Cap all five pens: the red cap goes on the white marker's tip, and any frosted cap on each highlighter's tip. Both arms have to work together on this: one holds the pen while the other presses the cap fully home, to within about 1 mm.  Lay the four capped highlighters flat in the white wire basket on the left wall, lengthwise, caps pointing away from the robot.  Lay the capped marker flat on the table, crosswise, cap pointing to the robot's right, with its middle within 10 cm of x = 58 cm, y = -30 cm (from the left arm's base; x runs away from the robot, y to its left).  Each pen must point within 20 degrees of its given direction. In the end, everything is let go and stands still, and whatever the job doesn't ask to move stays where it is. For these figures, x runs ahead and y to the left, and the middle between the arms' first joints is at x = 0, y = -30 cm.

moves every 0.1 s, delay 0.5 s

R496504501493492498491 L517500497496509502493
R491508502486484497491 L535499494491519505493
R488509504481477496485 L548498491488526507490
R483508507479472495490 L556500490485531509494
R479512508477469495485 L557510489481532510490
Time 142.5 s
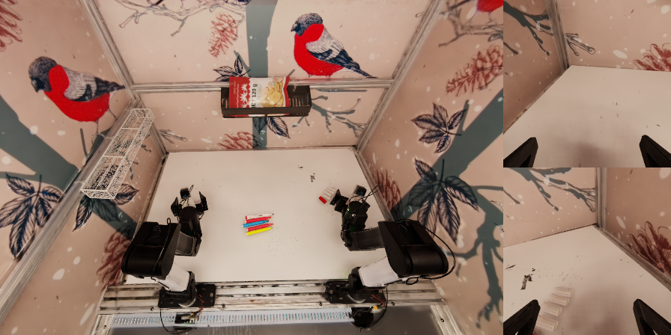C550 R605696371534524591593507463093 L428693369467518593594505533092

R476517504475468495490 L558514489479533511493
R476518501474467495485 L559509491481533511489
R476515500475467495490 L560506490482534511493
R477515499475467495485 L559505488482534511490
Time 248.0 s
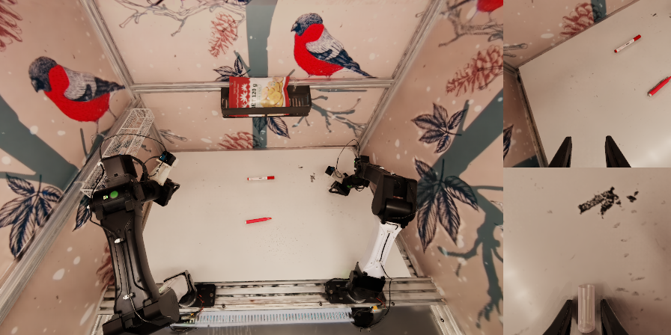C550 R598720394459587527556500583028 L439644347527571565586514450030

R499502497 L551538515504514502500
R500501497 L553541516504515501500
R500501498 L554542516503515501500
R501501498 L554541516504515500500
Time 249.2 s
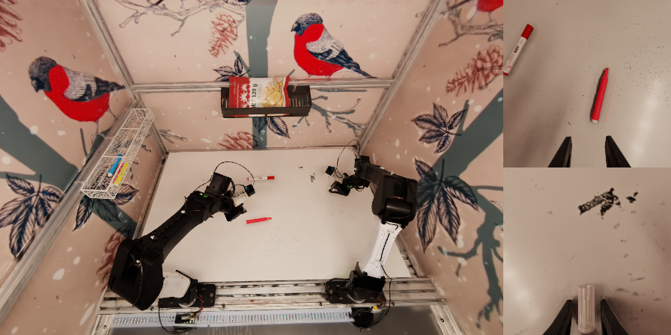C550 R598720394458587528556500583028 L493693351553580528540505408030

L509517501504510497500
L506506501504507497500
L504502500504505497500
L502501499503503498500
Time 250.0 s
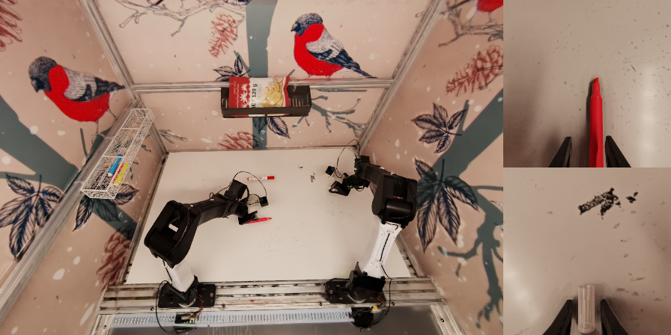C550 R598720394458587528556500583028 L504712354559579515519504402030

L500501498
hold
hold
hold
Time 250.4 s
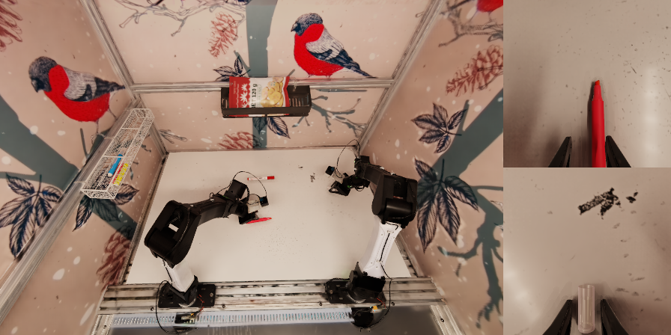C550 R598720394458587528556500583028 L504712354560579515518506402030

hold
R501501499499500499480 L499505499499500500500
R501500499499500499480 L498511498497500501500
R501500499499500499490 L498516496496500502500
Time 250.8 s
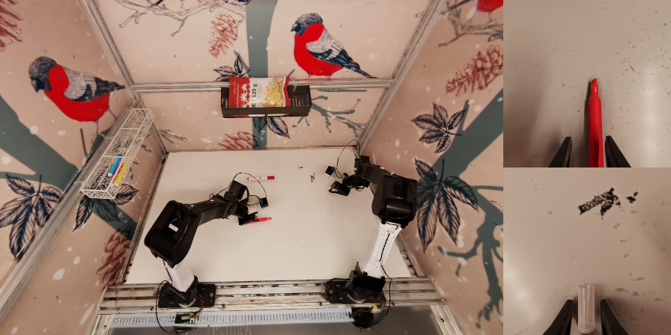C550 R598720394458587528556500583028 L504713353560579515517506402030

R501499500499500499494 L498520495494500503500
R502492501501500498494 L498518495495500503500
R502486503503500498494 L497516495495500503500
R503476505505500497490 L498511496497500502500
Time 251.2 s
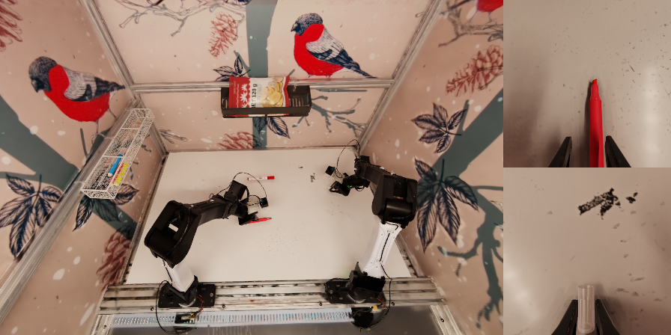C550 R598720394458587528556500583014 L504713353560578515517506402030

R503466507508500497490 L498510497497500502500
R503466507508500497490 L498509497497500502500
R503467508508500497490 L498509497497500502500
R502471508508500498490 L498507497
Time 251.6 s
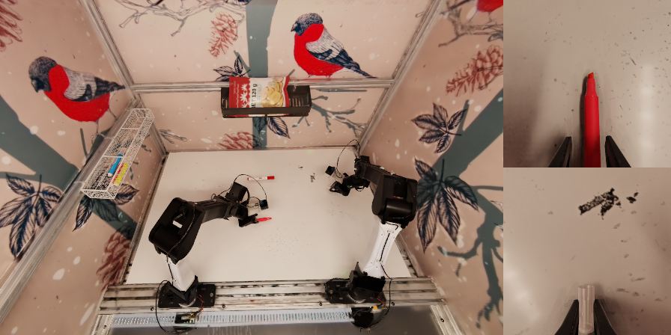C550 R598720394458587528556500583014 L503718352559580511517501401030

R502475508507500498490 L498505498
R502476508507500498490 L499505498
R502476508507500498490 L499505498
R502478508506500498490 L499505498
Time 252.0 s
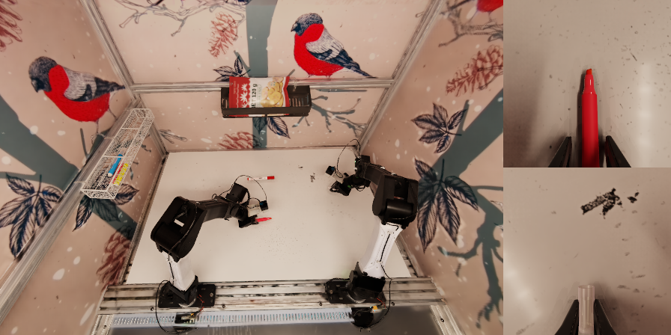C550 R598718393459587528556500583014 L503719352558581510517500401030

R501484506505500499490 L498504499
R501493505 L499503499
R500498503 L499503499
R500499503 L499503499
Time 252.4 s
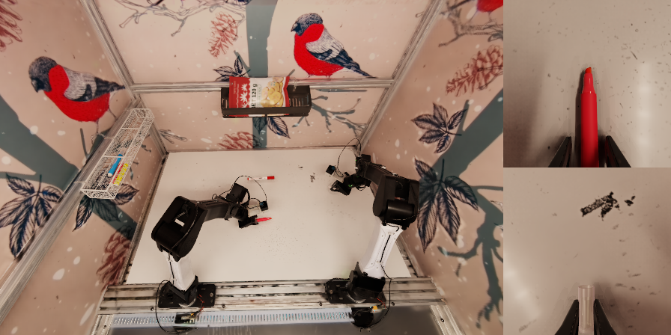C550 R599716393460587529556498583014 L503720352558581510517500401030

R500499503 L498503499
R500499503 L498503499
R500499503 L499502499
R500499503 L498503498
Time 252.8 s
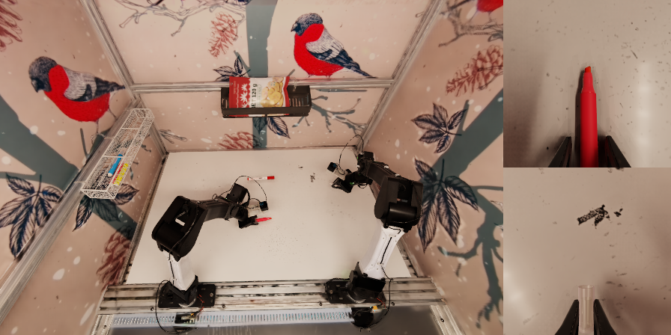C550 R599712394460586532556495583014 L503720351558581509517500401030

R500499503 L498503498
R500499502 L497502498
L497502498
L497502498
L498502498
L498502498
L498502498
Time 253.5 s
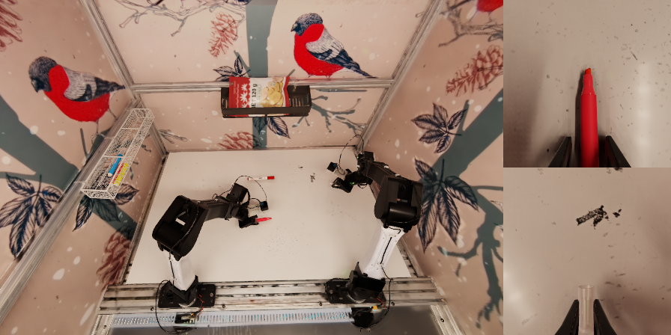C550 R599712394461586533556494583014 L503720352558581509516499401030

L497502499
L497502499
L498502499
L498502499
R494490497502497500490 L499501500500499501477
R487479494504494500490 L498500500500499501477
R472476487510487500490 L499499499500500500489
R458477479515480501490 L499499499500500500494
R448487471517475502490 L500492501502500499494
R445494472519473502490 L501486502503500498494
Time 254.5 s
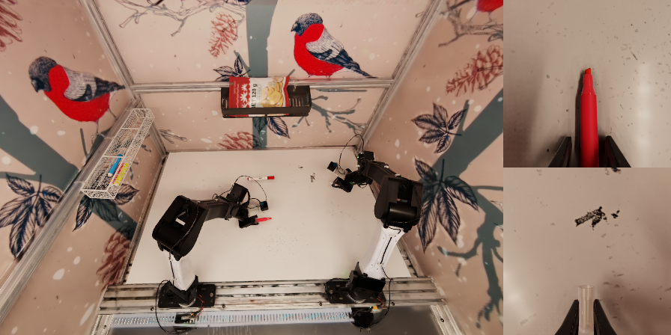C550 R599712395461586533556494583014 L503720352558581510517500401018

R446497476521472502490 L503476504506500496490
R447494478523472502490 L504466507509500495490
R448491480524472502490 L505461499508490495490
R448491479525472502490 L508458493507481494490
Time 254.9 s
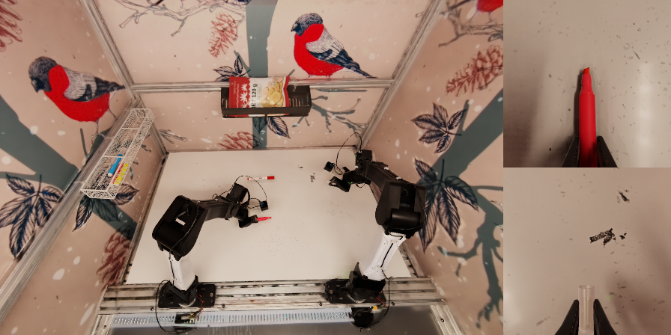C550 R588704390456582537543483589014 L503720352558581510517500401014

R447491478525472503490 L510458486506473494490
R447492477524472503490 L513458489505469494490
R447492477524472503490 L512459493505465493490
R448492477524473503490 L510459495505463493490
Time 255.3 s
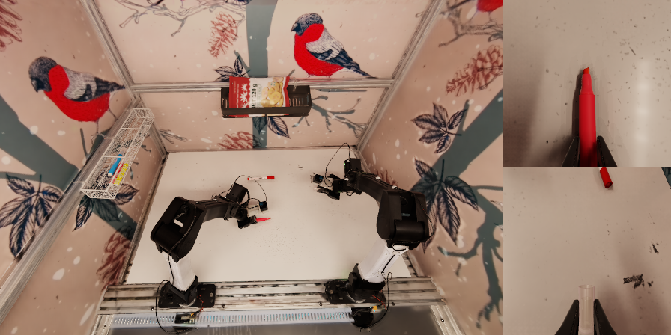C550 R571704381445575537517467593014 L501718351555583511519500402014

R449492476524473503490 L507462492503462493490
R449492475524473502490 L505463490502461494490
R450492475524473502490 L503470497503470493490
R450493474524473503490 L502475505504479493490
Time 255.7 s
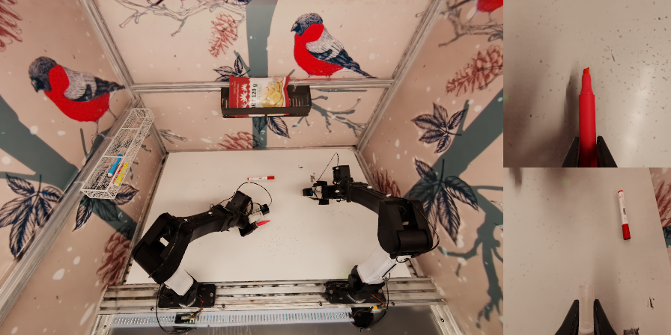C550 R554702374433566534492447585014 L503711341548584523542501409014

R458496476519478503490 L505475513506487491490
R465499478514482503490 L508475514507493491490
R474503480509486502490 L512474514508496490490
R479508480504489501490 L513473513508498490490
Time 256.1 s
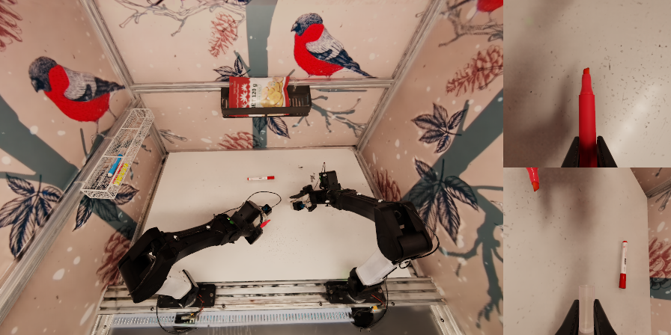C550 R537700366423558527471430566014 L504706333537586535567502426014

R489511485501493500490 L514475512507499490490
R496512490499496500490 L513479511506500491490
R501513494 L510487508504500494490
R502513494 L506494504502500497490
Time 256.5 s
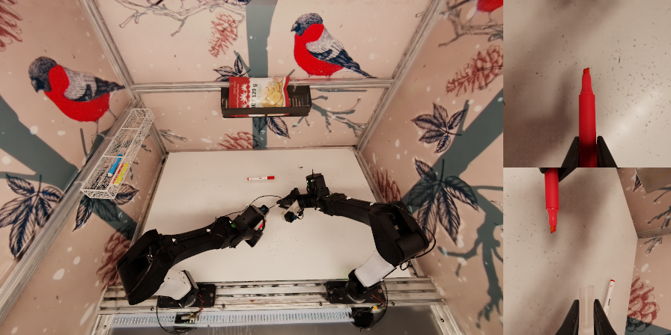C550 R524697360417552519461420545014 L501706334532587538574502433014

R502513494 L503498501
R502513494
R502512495
R501507498
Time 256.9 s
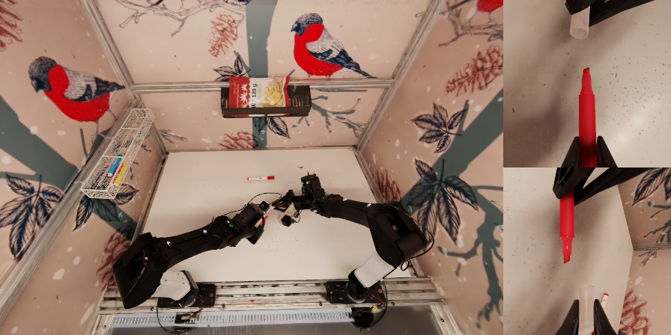C550 R521696357415551516459419541014 L504700336537582543575501434014

R501502500
hold
hold
hold
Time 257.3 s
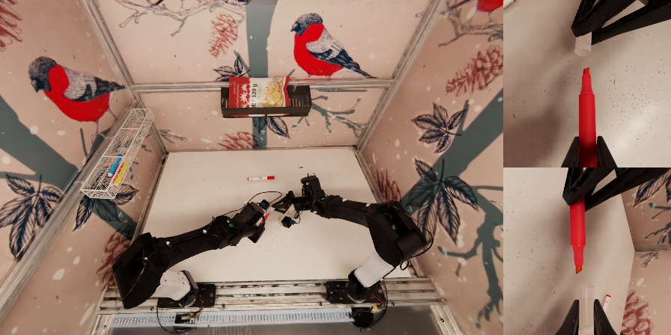C550 R521699356415551514458419542014 L505700337538581544575500434014

hold
R496500496500499500490
R493500493500498500490
R491500490500497500490
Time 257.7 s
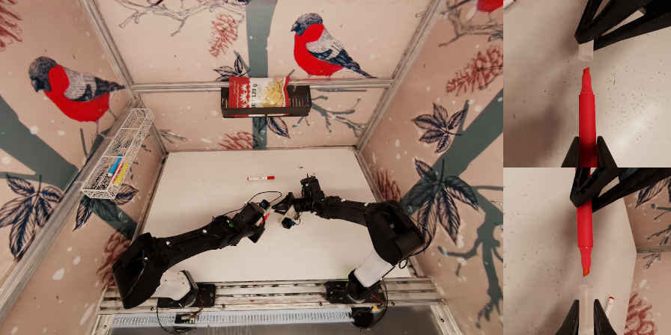C550 R521700356415551514458419542014 L505699337538581544575500434014

R488500488500496500490
R488500488500496500490
R488500488500496500490
R489499487 L502499501501501499490
R489499487 L503498503502501498490
R487496481498495502490 L512487509506501493490
R486492476497492504490 L521477516510501488490
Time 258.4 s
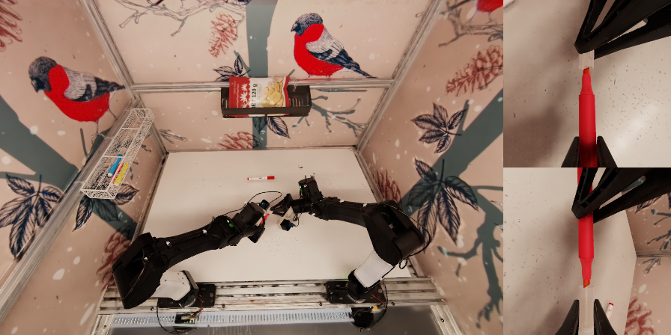C550 R518700353415551510457419540014 L505700337538581544575500434014

R483489467495487506490 L530464522514501483490
R479487458493483508490 L537451529518501478490
R478485451491480509490 L542442533520501475490
R478485445489478509490 L546434536523501472490
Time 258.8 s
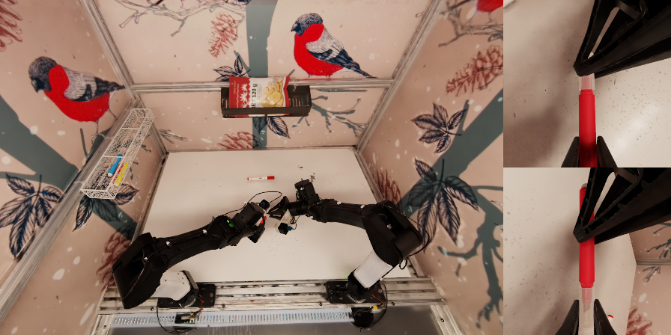C550 R515700349414550507456419539014 L505700337538582544576500435014

R478485445489478509490 L546434535523502472490
R478485445489478509490 L546434535523502472490
R478485446489478509490 L546434535523501472490
R478485446489478509490 L546434535523502472490
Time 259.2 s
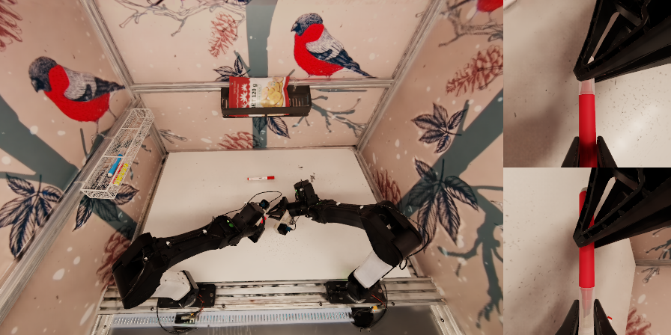C550 R514699349413550507456418538014 L505700337538581544576500435014

R478485446489478509490 L546434535523502472490
R478485446489478509490 L546434536523501472490
R478485446489478509490 L546434535523502472490
R478485446489478509490 L546434535523502472490
R484489463493486506490 L533457525516502481490
R491493481497493503490 L520479514509502489490
R496497490498498500490 L510490506504502495490
R502500500500502498490 L501501498500502500490
R502500500500502498515 L501501498
R503500500500502498515 L501501498
R507498502500502498512 L499501497
R512496503 L497501495
R526492511500505498500 L487490487501499501490
R538488518500509499500 L477479479502497501490
R547486523500512499500 L457466483504493503490
R551492523498514497500 L440461491505489505490
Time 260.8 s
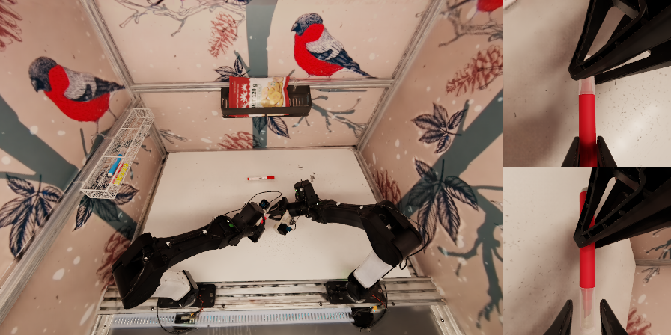C550 R514700349414550507456419538028 L505699337538581544576500435014

R548491519497513497500 L428465499503487508490
R545487517498513498500 L424467505502487510490
R544484518499513499500 L426465507502489510490
R544481521500514500500 L428463505502491510490
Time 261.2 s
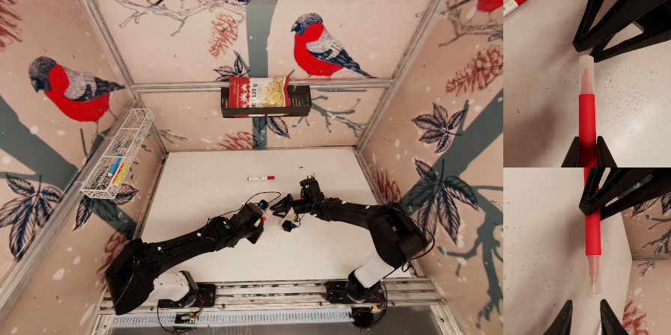C550 R523697355414549515460418540028 L502691334541578548576500435014

R540481521500513500500 L431464502501493510490
R535479521501512500500 L435465500500495509490
R524479516502508500500 L439465499499497508490
R517481512502506500500 L442465500499498507490
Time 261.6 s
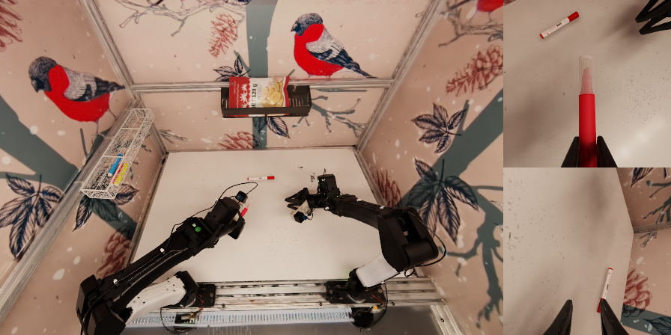C550 R539696363419552527465420548028 L481675337531574560586505450014

R509484507501503500500 L446464501500499506490
R505485504 L449465502500500505490
R502486503 L451464503500501503490
R502487503 L452465506500501502490
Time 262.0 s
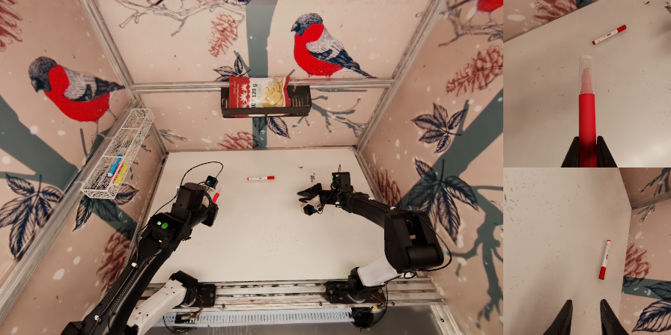C550 R551694369423552538472420553028 L456659342515571568593513466014

R502487503 L452466507501501502490
R502486503 L452468507502501501490
R502488503 L449474507502501501490
R501491501 L447476507502500502490
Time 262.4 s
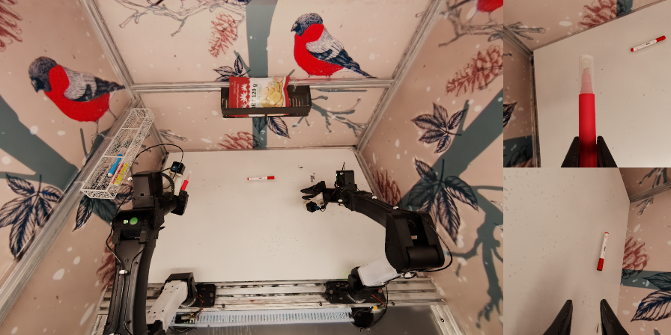C550 R553693370424553539473421555028 L433642343500568574596520481014

R500497500 L449485507498499503490
L451491507493498505490
L452498505490497506490
L449502502489494507490
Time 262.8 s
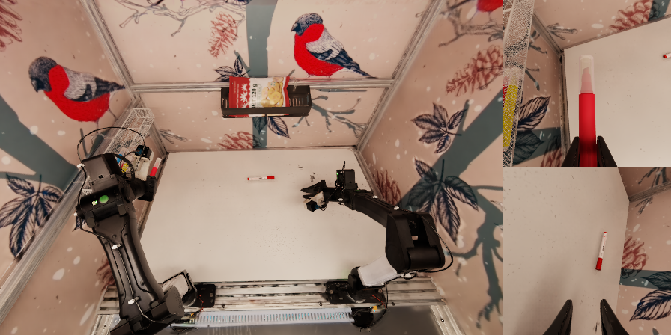C550 R553691371424552540473420554028 L411629347490566575597524492014

L450509498488493506490
L452512497488492505490
L465512496490494504490
L476512496492496502490
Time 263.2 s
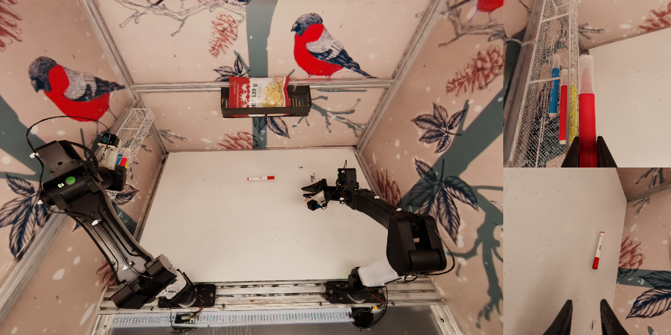C550 R553690371424552540473420554028 L391622350480566573595530498014

L489510495494499501490
L495507496496500500490
L499506498497500499490
L499506499
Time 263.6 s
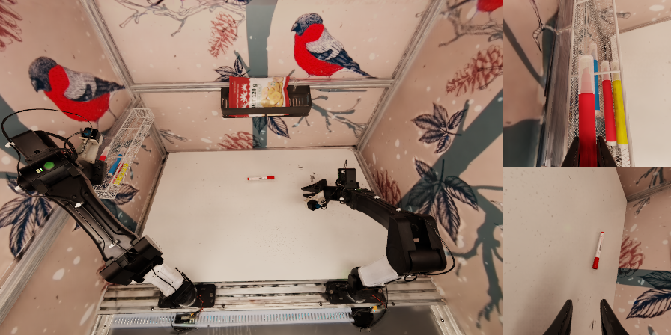C550 R553690371424552540473420554028 L375623351469570564593537504014

L500506499
L500508500498501498490
L500507500
L500506500
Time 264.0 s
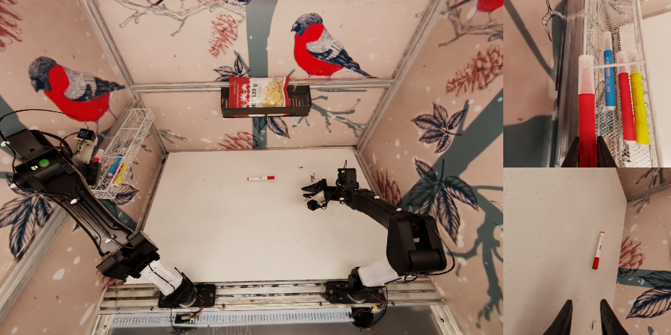C550 R553690371424552540473420554028 L372624350467572561592539504014

L500506500
L500504500
L500503500
L501502500
